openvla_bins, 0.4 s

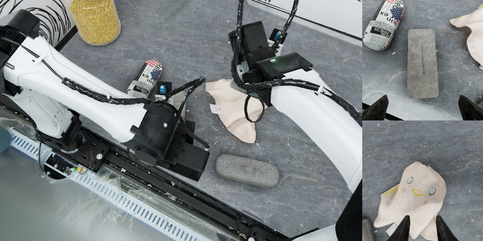R 184 -94 668, 25 -12 96, 89 41 -18, 37. L -35 18 663, 10 -18 98, 99 9 -8, 93. Camera 713, 1 -42 -91

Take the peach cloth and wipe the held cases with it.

124 127 128 126 127 127 100 130 132 126 126 127 128 255
